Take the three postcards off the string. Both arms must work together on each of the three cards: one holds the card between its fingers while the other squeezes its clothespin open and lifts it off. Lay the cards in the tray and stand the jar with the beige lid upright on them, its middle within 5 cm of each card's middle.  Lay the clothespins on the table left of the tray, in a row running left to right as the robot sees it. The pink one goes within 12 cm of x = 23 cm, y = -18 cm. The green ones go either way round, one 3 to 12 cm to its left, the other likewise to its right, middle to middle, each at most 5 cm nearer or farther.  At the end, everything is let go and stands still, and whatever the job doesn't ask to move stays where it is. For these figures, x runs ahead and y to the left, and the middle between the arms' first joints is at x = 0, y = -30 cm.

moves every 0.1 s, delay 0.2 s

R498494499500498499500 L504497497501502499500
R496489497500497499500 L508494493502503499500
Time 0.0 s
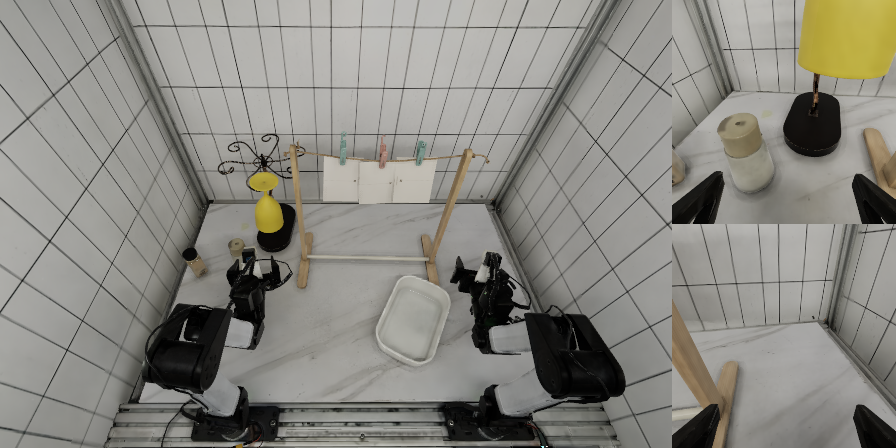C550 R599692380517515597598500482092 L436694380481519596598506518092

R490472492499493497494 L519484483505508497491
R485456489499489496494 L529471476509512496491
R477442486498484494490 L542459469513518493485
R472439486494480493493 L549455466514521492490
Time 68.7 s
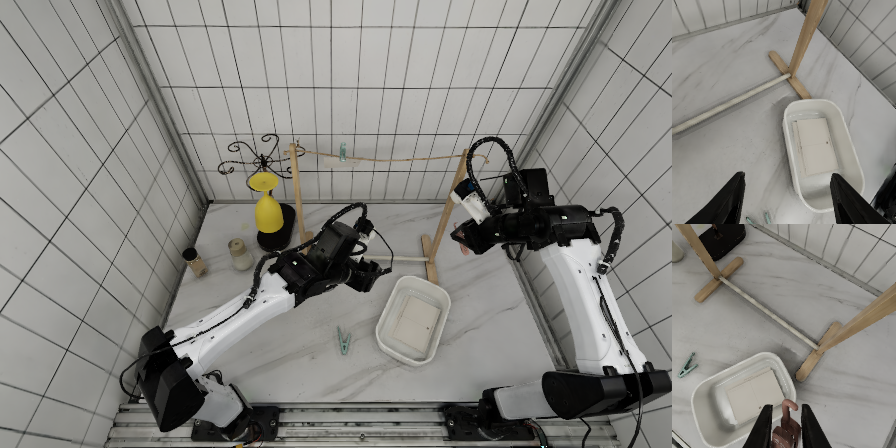C550 R567645366464578550581500558019 L515660356559563551576480438060

R443536473487512494500 L468420528530513502500
R440536472487517493500 L475418530530514501500
R439539474486521493500 L486419536530514501500
R439545476485524492500 L494427543528514502500
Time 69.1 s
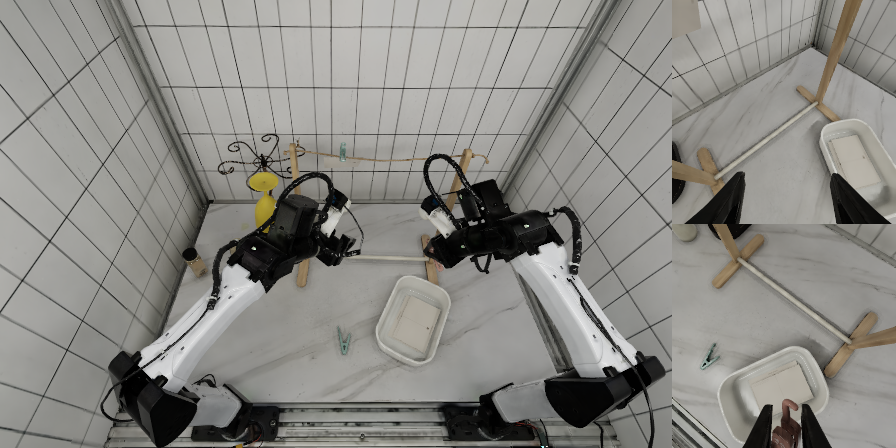C550 R549653358466585540580503560019 L500640367558550564574500432060

R439549476484525491500 L500437543525513503500
R439545474485524491500 L501440539524512502500
R439538474486524492500 L501450524520510501500
R439535473487523492500 L501458512516509501500
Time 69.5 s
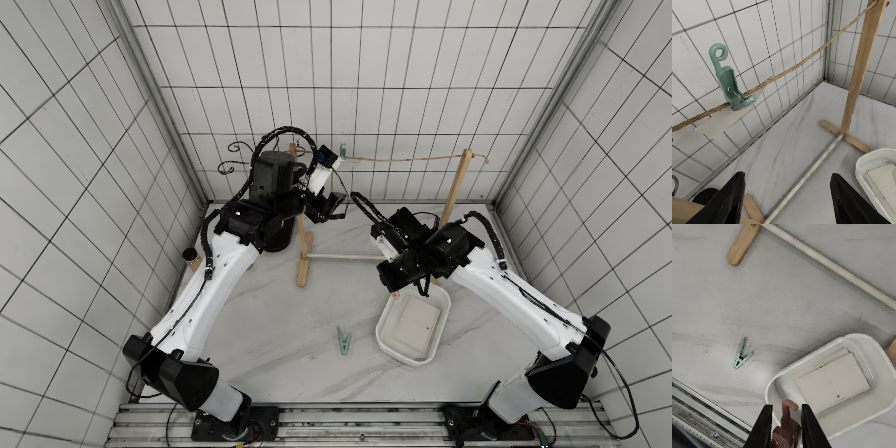C550 R521669345480595525587506548019 L496619387563534570568520429060

R444539473487521491500 L501470500511507500500
R449544473487519491500 L501477495508506500500
R460549475488517491500 L500484493505505500500
R466551477488515492500 L499485493505504500500
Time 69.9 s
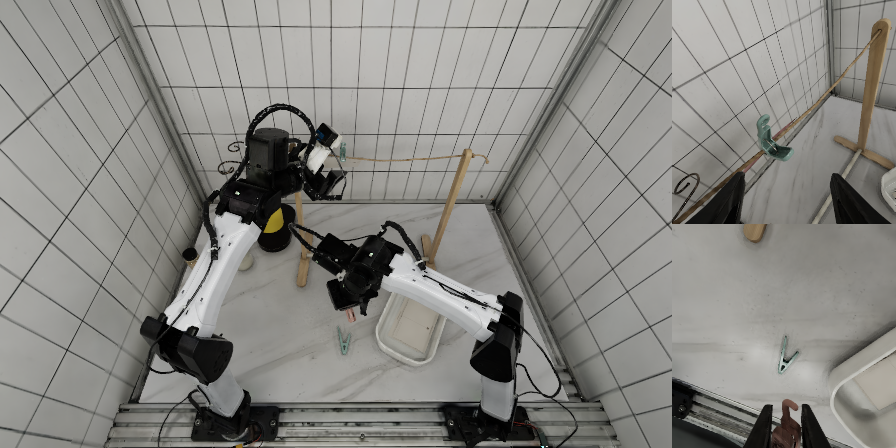C550 R498682337488598514594507534019 L496612391566528570564527429060

R476556481490513492500 L499485494505503500500
R480559485491511493500 L499487494504503500500
R484562489493509495500 L498487494504502500500
R484564491494508496500 L498490495503501499500
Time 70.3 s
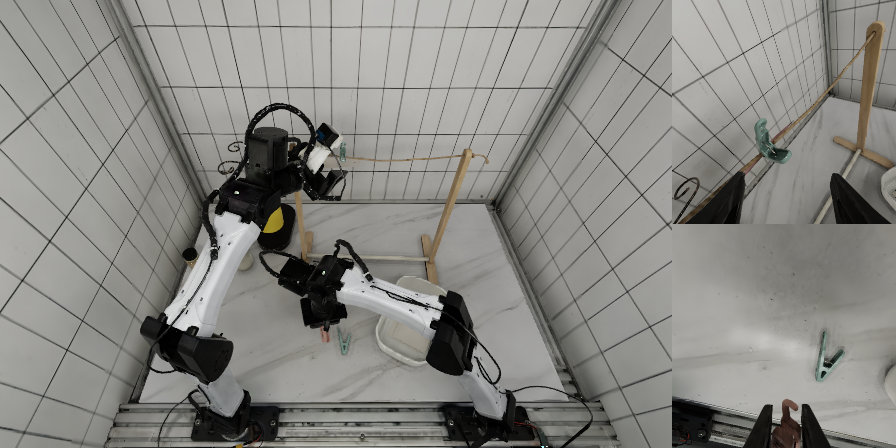C550 R487700331497600502597503522019 L497611391567527569563529428060

R490555492496505497500 L499495497
R495545494498503497500 L499497497
R500529495500502497508 L499497497
R500517496 L499497497
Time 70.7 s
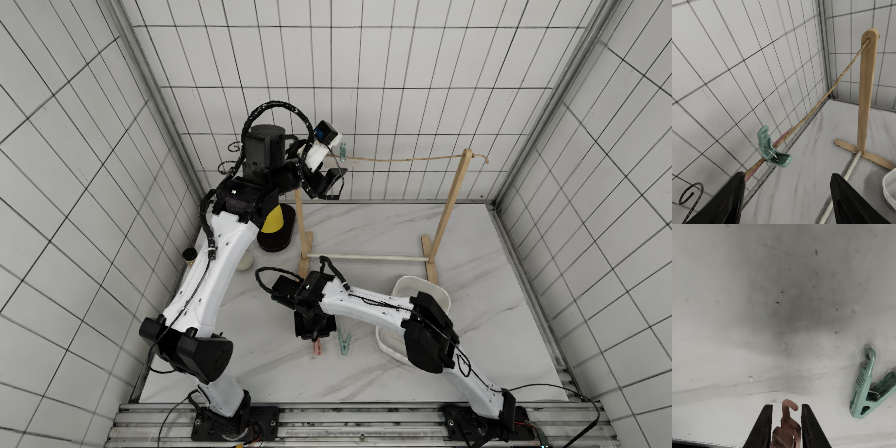C550 R484715330498600497599502517019 L496609390568525569562530428060

R502512496501501498514 L499497498
R505511495501500496511 L499498498
R506511494500500495506
R506508495500500496500
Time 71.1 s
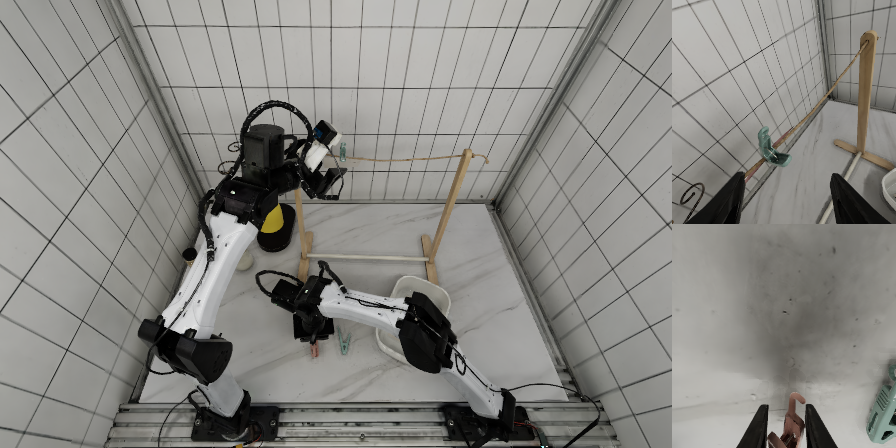C550 R482719330496600497599504515032 L496608390568524569562531428060

R506508495500500496500 L500501502
R506508495500500496500
R505506497501500496513
R504504499501500497513
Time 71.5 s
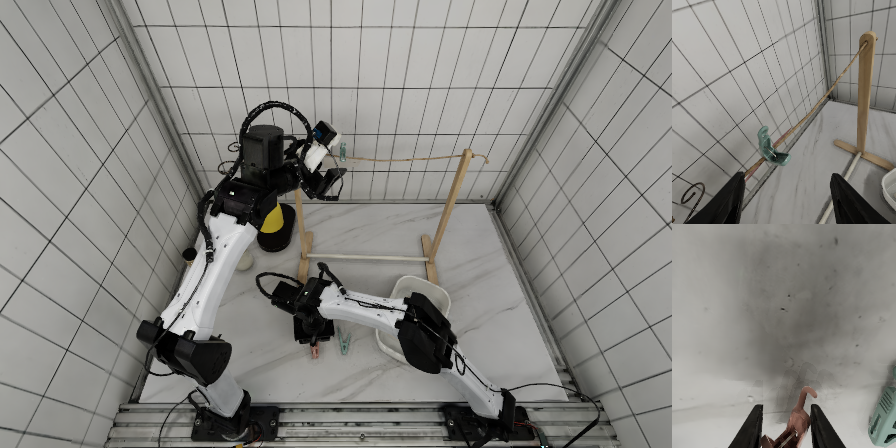C550 R482720329497600497599503516032 L496608389568524569562531428060

R505503501501500497507
R504501501
R504501501
R504501501
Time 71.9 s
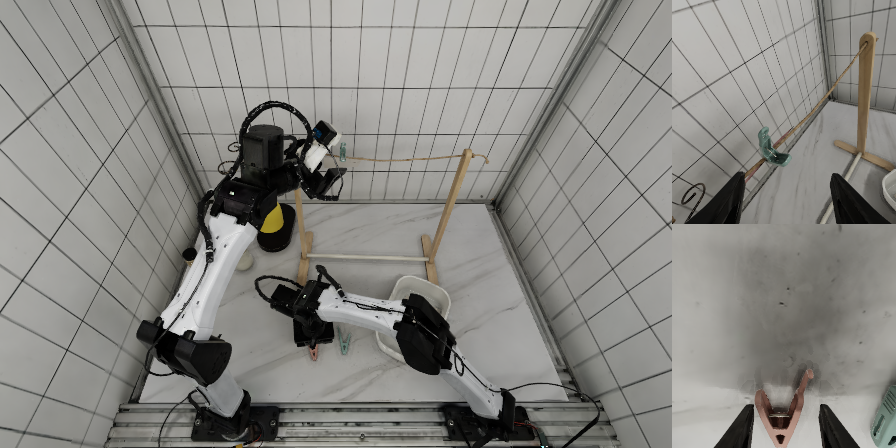C550 R483721329498600497599502516044 L496608389568524569562531428060

R503501501
R503501500
R503501500
hold
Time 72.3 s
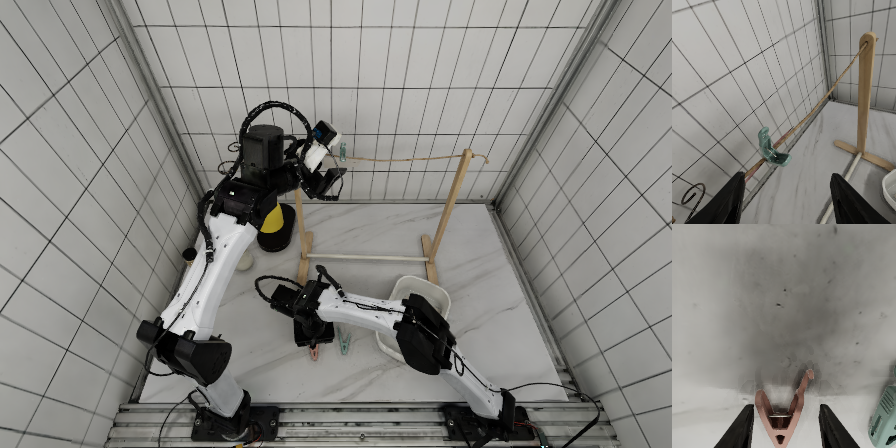C550 R484721329501600498599500516044 L496608389568524569562531428060

R497496501
R497496501
R497496501
R497496501
R497496501
R497496501
R497497500
R497497500
R497497500
R497486501
R497477500
R498459501
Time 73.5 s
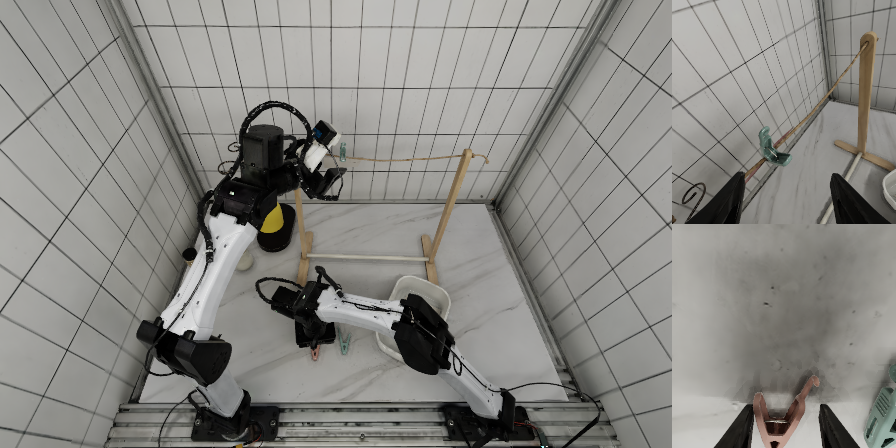C550 R484722329502600497599499516044 L496608390568524569562531428060

R502447499
R510442510508496505500
R519444520515492508500
R528449537527486513500
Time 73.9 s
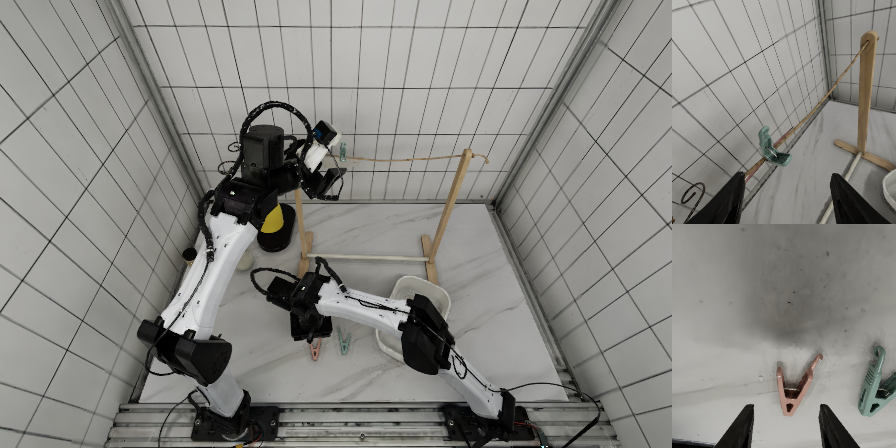C550 R481708330496600500599504516044 L496608390568524569562530428060

R524448558539482521500
R518449571547479527500
R509448578551477531500
R501445580554476533500
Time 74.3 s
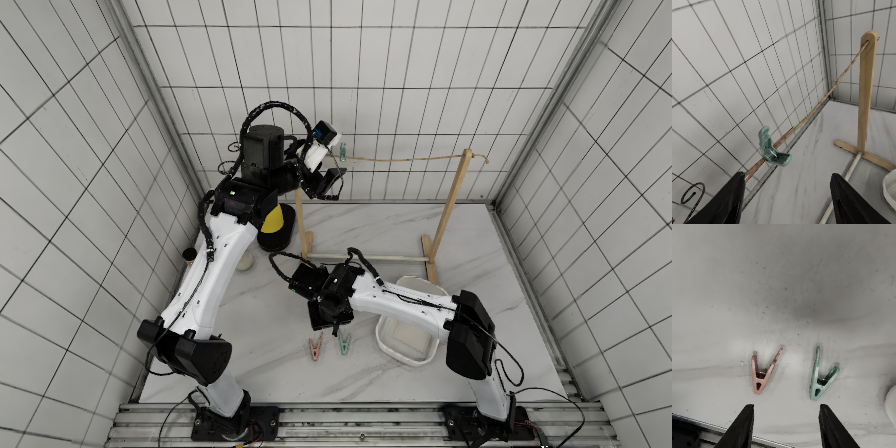C550 R495696339483596521595510531044 L496608390568524569562530428060

R498440580556475534500
R497434578557474534500
R497426574558473535500
R498420569560471535500
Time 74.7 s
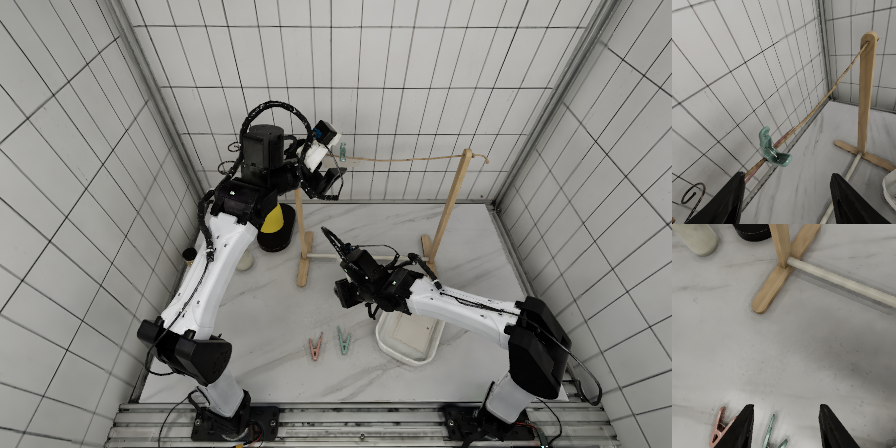C550 R504690361453572551583517554044 L496608390568524569562531428060

R501416562561470536500
R503415557563469535500
R507424552563469534500
R512427546563468532500
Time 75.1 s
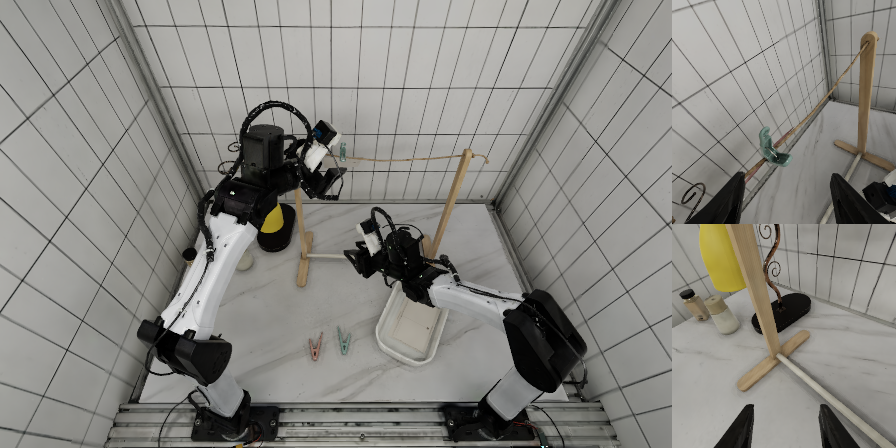C550 R508675386426526562566511574044 L496608390568524569562531428060

R515418542566468533500
R517413535557471530500
R519419525545474525500
R514439512534480517500
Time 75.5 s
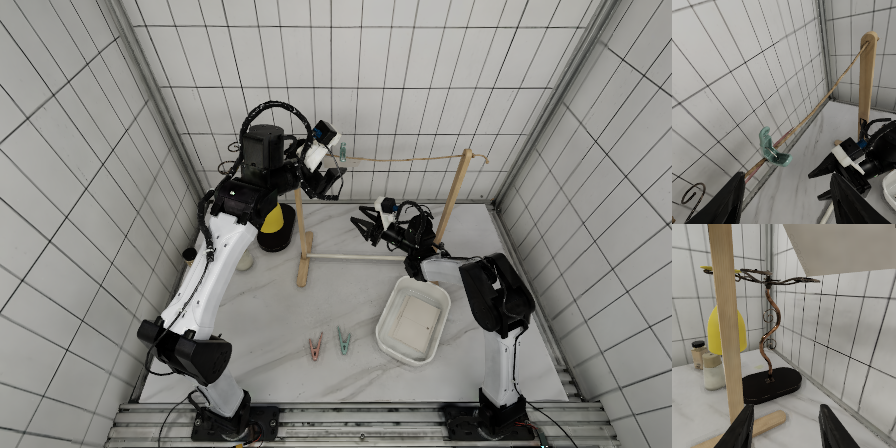C550 R512663410414476545548490587044 L496608390568524569562531428060

R507458505526486511500
R499479502517491506500
R497496503508494502500
R498507503501497500500
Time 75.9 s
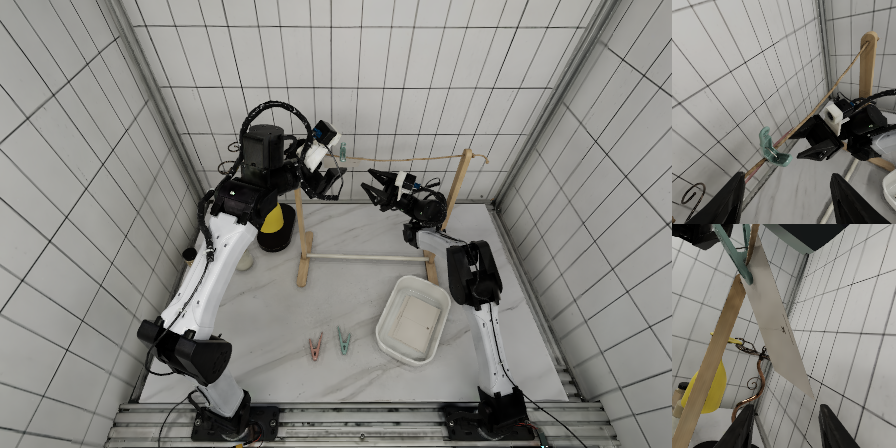C550 R516644417415452521540468586044 L496608390568524569562531428060

R499509503
R499509502
R499509503
R499510503
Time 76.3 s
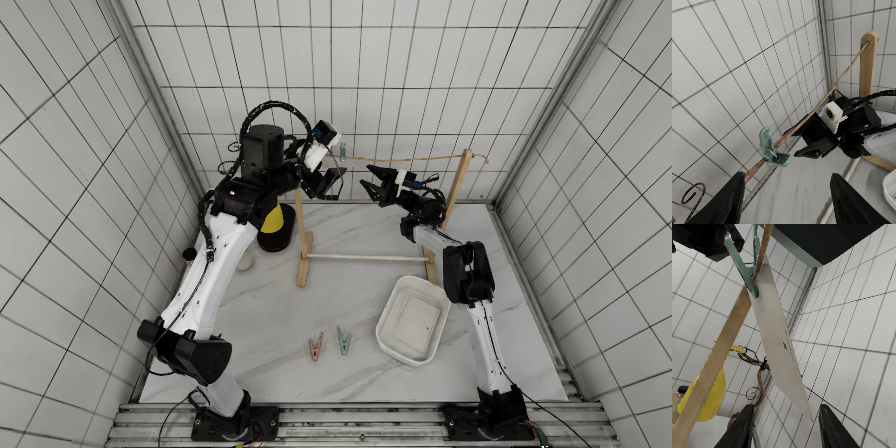C550 R516642417415450516537463585044 L496608390568524569562531428060

R500510503
R500509503
R500506502
hold
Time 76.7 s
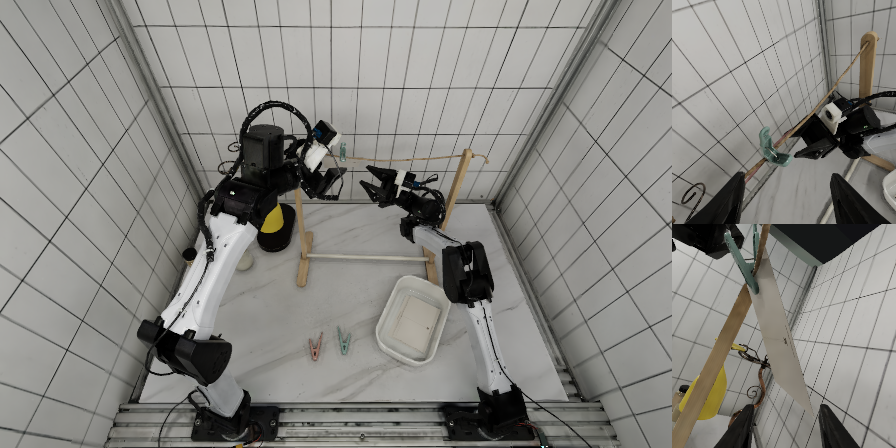C550 R516644417415450516537464586044 L496608390568524569562531428060

R500498499
R501497499
R500498499
hold
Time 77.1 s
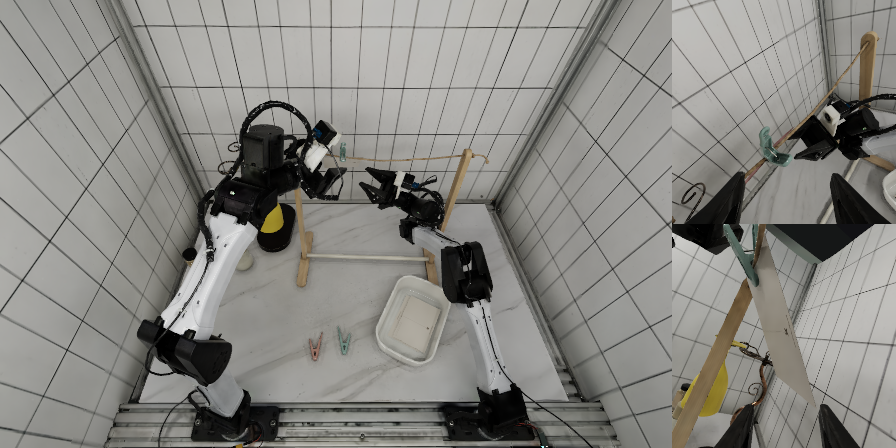C550 R515645417415450516536465586044 L496608390568524569562531428060

hold
R501492505500499503494
R502486510499497506494
R499486512498497507492
R495494514495498506495
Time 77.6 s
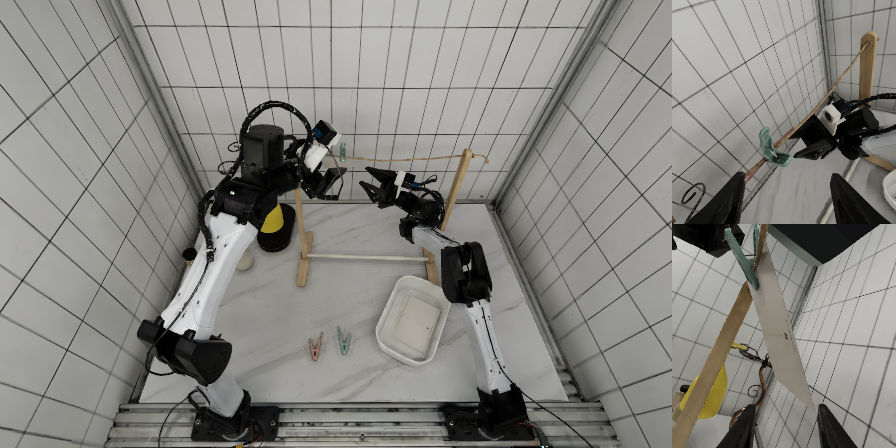C550 R515642417416448513536462585039 L496608390568524569562531428060

R490502513493499503494
R486505512492500502500
R482505510493500501495
R479505508494500501500
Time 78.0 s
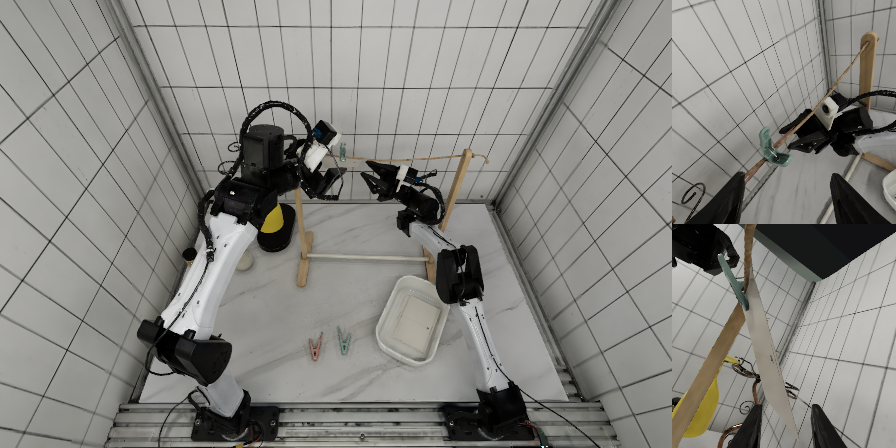C550 R515639419418444511537463585031 L496608390568524569562531428060

R482509503492501499495
R486515500489502498500
R491517494486503496495
R495499482491504497500
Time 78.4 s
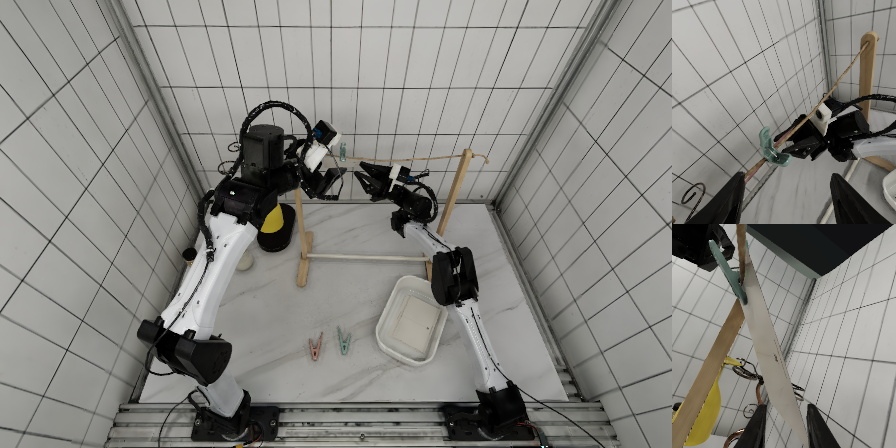C550 R509646421417447515534471589025 L496608390568524569562531428060

R498481473495504497500
R498473468497504498500
R495476468495504497500
R493484471492505496500
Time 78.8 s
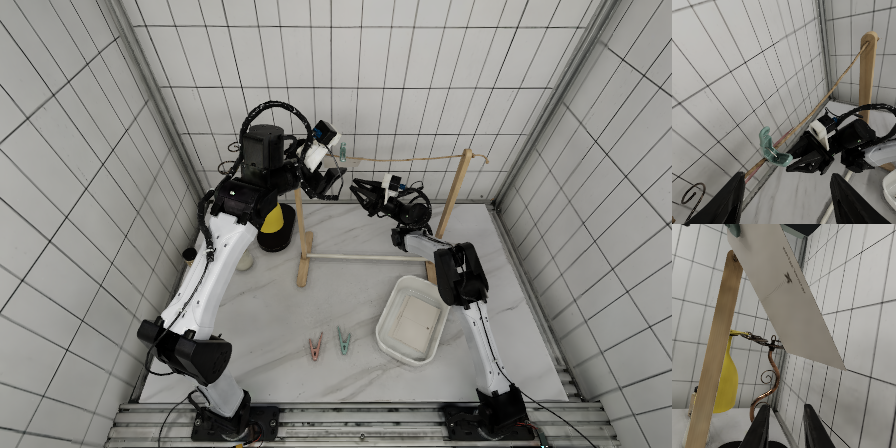C550 R508653417414456524534484593022 L496608390568524569562531428060

R490488476491503495508 L501501504500502501500
R490489479491500495508 L503501508500503501500
R494488488495493495500 L504502512501504502500
R498490494497486496500 L505506512500506502500
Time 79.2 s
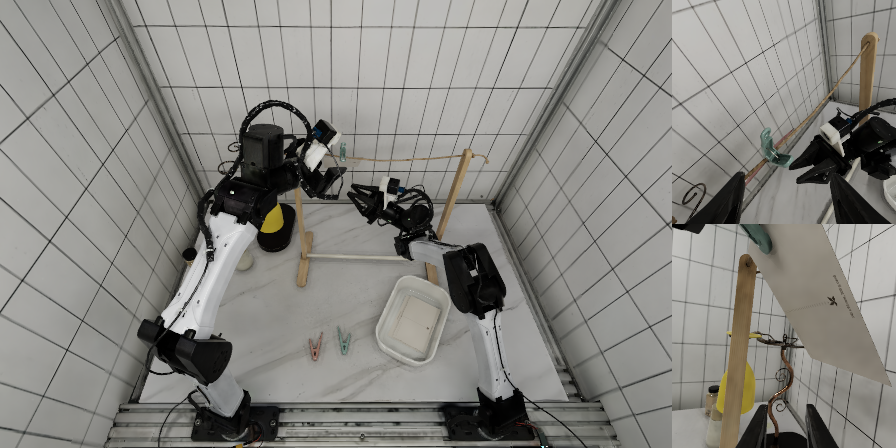C550 R506651409412462530535492593027 L496607390568524569562531428060

R500490496500481496495 L506508511500507503500
R501495498502478497495 L506507510500507503500
R501507498499483496500 L505505505500506502500
R499512496499484496494 L505505503500506502500
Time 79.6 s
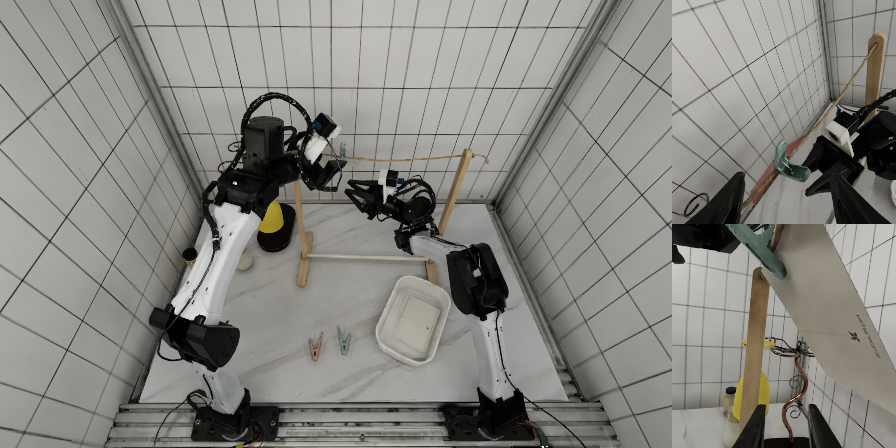C550 R505644408408464517521491597025 L497607396570524567560532427060

R498508493500485496494 L505505503500506502500
R499500493503486498500 L505504505501506502500
R500500493503486497494 L505506506500505502500
R502502495502487497494 L505508507500505503500
